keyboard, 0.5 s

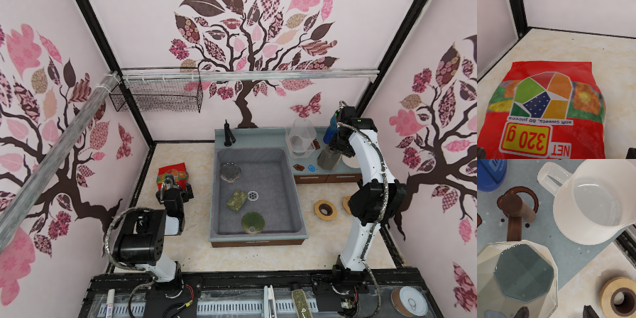R 441 651 588, 35 87 35, 78 -7 -62, 39. L -301 799 505, -30 32 90, 95 4 30, 95. Camera 885, -1 77 64, 100 1 0

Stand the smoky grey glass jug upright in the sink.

R> d13 f36 w14 x1
